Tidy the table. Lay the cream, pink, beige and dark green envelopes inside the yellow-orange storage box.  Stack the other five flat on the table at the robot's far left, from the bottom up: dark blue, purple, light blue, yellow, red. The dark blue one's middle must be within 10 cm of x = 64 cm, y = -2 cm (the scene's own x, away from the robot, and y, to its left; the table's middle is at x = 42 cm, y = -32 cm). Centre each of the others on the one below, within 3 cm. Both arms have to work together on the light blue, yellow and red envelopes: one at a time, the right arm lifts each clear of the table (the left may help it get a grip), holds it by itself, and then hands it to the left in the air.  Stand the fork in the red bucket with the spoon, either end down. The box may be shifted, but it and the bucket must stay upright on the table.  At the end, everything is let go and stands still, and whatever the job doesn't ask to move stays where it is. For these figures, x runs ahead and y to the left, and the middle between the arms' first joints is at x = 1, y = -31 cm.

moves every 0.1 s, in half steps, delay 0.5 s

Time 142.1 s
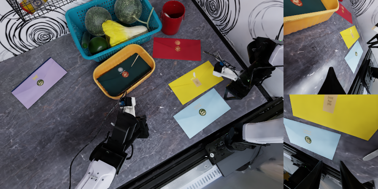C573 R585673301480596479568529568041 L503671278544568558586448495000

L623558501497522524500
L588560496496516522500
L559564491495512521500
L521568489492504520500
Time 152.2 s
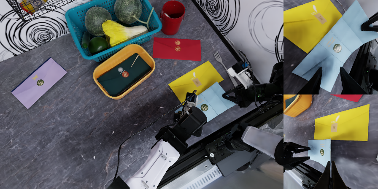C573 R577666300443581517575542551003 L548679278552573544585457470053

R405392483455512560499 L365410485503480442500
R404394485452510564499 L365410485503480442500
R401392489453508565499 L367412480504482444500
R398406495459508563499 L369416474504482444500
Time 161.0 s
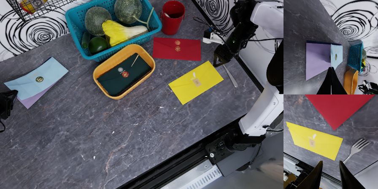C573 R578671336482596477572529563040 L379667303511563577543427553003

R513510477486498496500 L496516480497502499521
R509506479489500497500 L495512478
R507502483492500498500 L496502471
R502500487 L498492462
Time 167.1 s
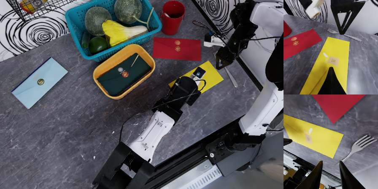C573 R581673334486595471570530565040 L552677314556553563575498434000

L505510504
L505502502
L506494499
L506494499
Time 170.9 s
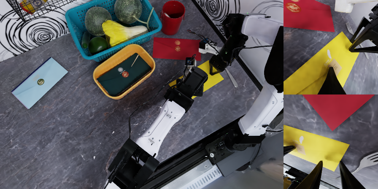C573 R578684332488597478573524564040 L556684318544571555590461479000

R464484483506532546500 L463600452471502522500
R460476489498542539500 L463600452471502522500
R459470495491548534500 L463600452471502522500
R460468496488550533500 L463600452471502522500
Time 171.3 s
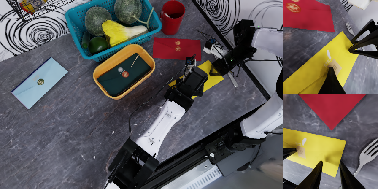C573 R578683332472596500576522561040 L556684318544571555590461479000

R465470494487542532500 L465600451471502522500
R473476492489534526500 L465600451471502522500
R476480488492516520500 L463600452471502522500
R478480484494502514500 L463600452471500522500
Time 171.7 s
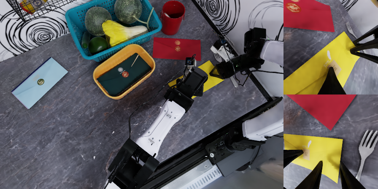C573 R577681331459590515582529550040 L556684318544571555590461479000

R487480489496484509500 L463600452471500522500
R496480493495472507500 L463600452471502522500
R504480503497468506500 L461600453470502520500
R509486509497470504500 L461600453471502522500
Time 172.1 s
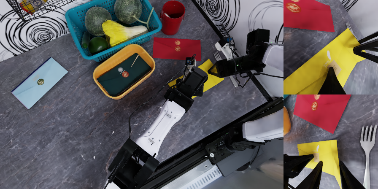C573 R574677330453586521586540533041 L556684318544571555590461479000

R520500512497478504460 L465600451471502522500
R529512516497486504460 L465600451471502522500
R523512510497490504482 L463600452471502522500
R513506507499492503500 L463600452471500522500
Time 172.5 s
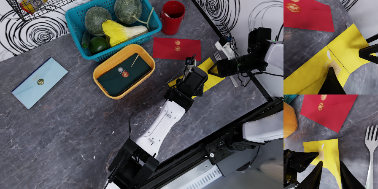C573 R573673329449584517583543536041 L556684318544571555590461479000

R509494504500494500500 L471566463479500516500
R508490507 L480536475486500512500
R510494506 L485508485490500507500
R510496506 L493478495497500504500
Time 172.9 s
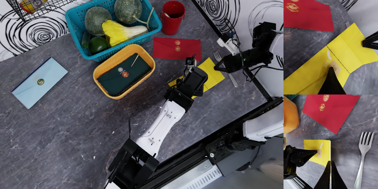C573 R576673331446583512579545543002 L557684318544571555589460479000

R510500506 L485454485
R510500506 L477432474496500505500
R508500507 L475434475496500505500
R508500507 L483436484
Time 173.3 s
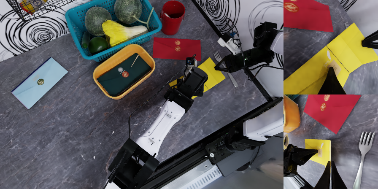C573 R576672331445583510577546543002 L557684318545570555589460478000

R506502508 L495434498
R506506506 L496434502
R505506504 L496434502505500497500
R505506504 L497434504505500497500
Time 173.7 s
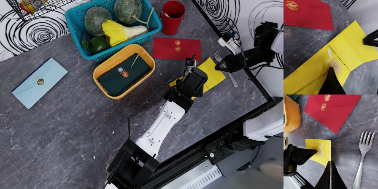C573 R577672331444582510577547544002 L556684316544572553590461479000

R502504504 L500436504507500496500
R500502504 L503438510508500494500
L507446512510500493500
L506466511508500494500
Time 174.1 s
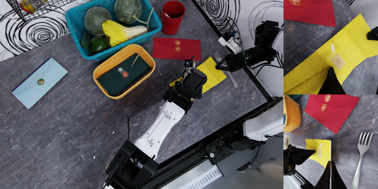C573 R577671331444583510577546544002 L554684314543574552590462480000

L505488509
L504502507
L503504505
L501506506
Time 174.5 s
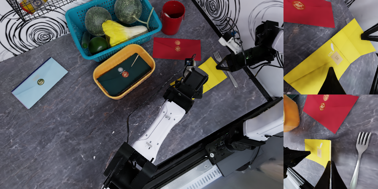C573 R578672332446583510577545545002 L554678313542575551590462480000

L500506504
L499508503
L498510501
L497512499
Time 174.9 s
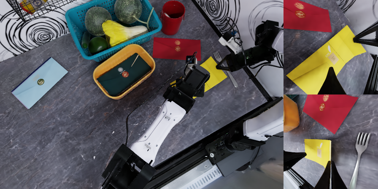C573 R578672332446583510577545545002 L554675314544573553590461479000

L497510499
L497512499
L497512499
L497512499
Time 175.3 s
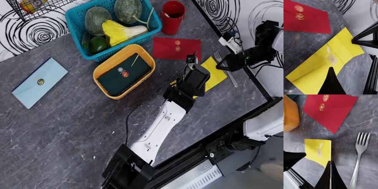C573 R578672332446583510577545545002 L555674315544572554589461479000

L497510499
L497510499
L497510499
L499510498
L499510498
R491482491 L491492487498498496540
R482464483 L482472478497496490540
R466426466 L463430461499490480540
R449392450499498503499 L459354461507486462532
R432370436494500510499 L442320458511482451524
R425366427485502519499 L434310465517480441509
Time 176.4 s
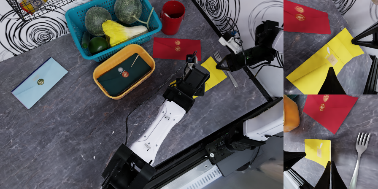C573 R578672332446583510577545545002 L554674315544571554589461479000

R418374419472502533499 L417336467516478440500
R414382414463502545499 L403366466513478439500
R409386413457502555499 L391390465511480440500
R405384410453502561499 L384402464513482439500
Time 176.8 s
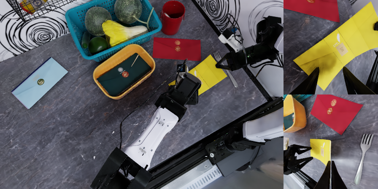C573 R573662329445583511577544546002 L546676305544575550589458485065

R400380413455502565499 L381400463516484440500
R397378416456502566499 L381396463517486439500
R396394428460502562499 L384394460517486439500
R397412442465504557499 L383396458518488441500
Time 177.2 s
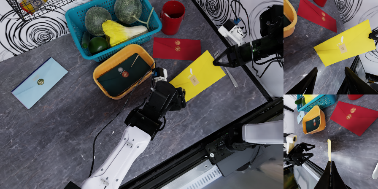C573 R561643322434575505569558542002 L528659297552563558579439495069

R399440454467506549499 L383402454517490441500
R402462468472506544499 L383408451516492444500
R399478488476506540499 L383412446516494444500
R394486504480506540499 L384416444515496447500
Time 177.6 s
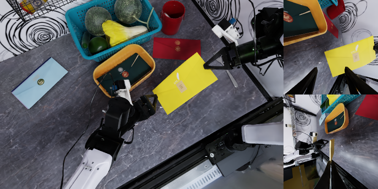C573 R547629311415552491548583528002 L504654290557550566562422506069

R384488516484506538499 L397420446515498451500
R371490516488506541499 L409424448515500456500
R374484510491506539499 L441434457514506466500
R378478505494506540499 L464442462514508475500
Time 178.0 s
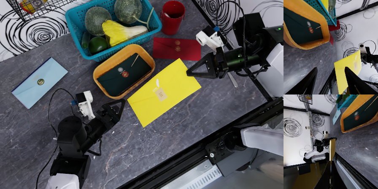C573 R530623302406531485529595512002 L479646284557533575538408511069

R404474508498510535499 L493452474512512485500
R431468507502510530499 L510460481511512492500
R457458509508512528499 L514466488509510495500
R480454513514512522499 L512472489508508498500
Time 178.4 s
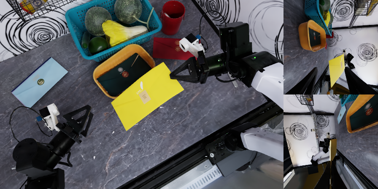C573 R519626302404520482520598500002 L457640277554518583514402512069

R494460514516512517499 L511474492507506501500
R498476510512510510499 L510476493507506501500
R499486507511508508499 L508480494507504501500
R500488504510508506499 L505488497
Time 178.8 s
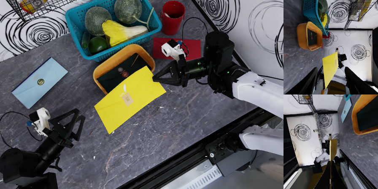C573 R507629301403511480512599493002 L453637274556511582506401509069

R499490503510506506499 L502494499
R500490500507504505499
R500490500506502503499
R502494499
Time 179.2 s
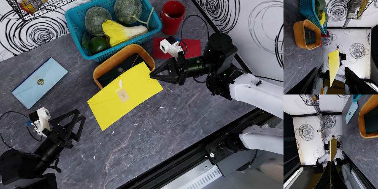C573 R505625302402506482507600495002 L454635274558509581506400507069

hold
hold
hold
hold
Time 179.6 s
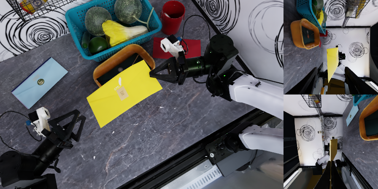C573 R505624303401504485505600497002 L454633273559508581506400506069

L514504504
L530510509
L549516519500496500481
L561522526499494498481
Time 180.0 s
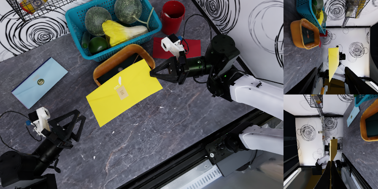C573 R505623303401504486504600499002 L454633273559508581506400506069

L557522535499490498489
L546522539497488499500
L532514540497486499500
L524508537500488500500
L511502533500488500485
L499498528500490500485
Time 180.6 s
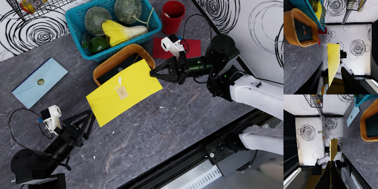C573 R505623303401504486504600499002 L464635274561507579506400504051

L492494523502492499460
L494496519502494499463
L495498516500494500481
L497500515
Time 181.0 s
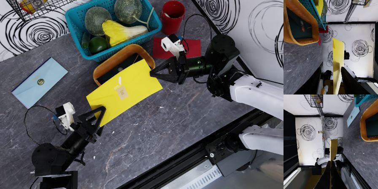C573 R505623303401504486504600499002 L472637277560508579506400506048

L496500514
L495500512
L494500510
L493500508
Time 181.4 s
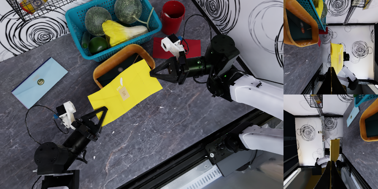C573 R505624303401504486504600499002 L472637279558508581506400506003

L492500506
L491502505
L493502504
L493502504
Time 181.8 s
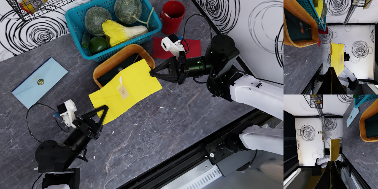C573 R505624303401504486504600499002 L472637280559508580506400506003

L493502504
L493502504
L495502503
L495502503
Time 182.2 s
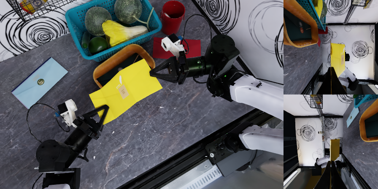C573 R505624303401504487504600499002 L473637280559508580506400506003

L495502503
L495502503
L495502503
L495502503
L495502503
L495500503
L496500502
L496500502
hold
R500500496
R500500496
R500500496
R500500496
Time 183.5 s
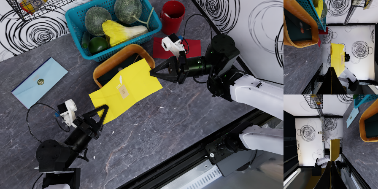C573 R505624303401504487504600499002 L472637280558508581506400506003

R500500496
R500500496
R500500496500498500539
R500500496500498500539
